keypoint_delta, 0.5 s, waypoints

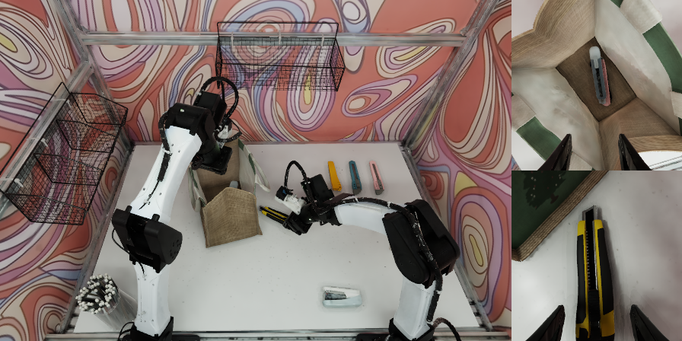R 116 854 490, -46 83 31, 56 -1 83, 63. L -109 628 521, 9 96 26, 94 1 -35, 43. Camera 888, 0 77 63, 100 0 0

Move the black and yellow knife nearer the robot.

R500517499499501493505503500 L494475500516491523510489531
